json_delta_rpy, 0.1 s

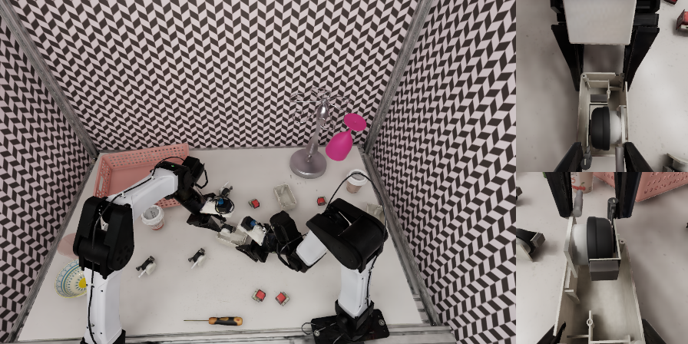R 287 -47 30, 43 77 -46, 87 -49 0, 56. L 321 19 91, -27 -57 -77, -89 45 -2, 31. Camera -147 -36 874, 64 -9 -76, -14 -99 0

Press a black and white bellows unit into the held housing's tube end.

{"right": {"grip": 0.16}, "left": {"grip": 0.00}}
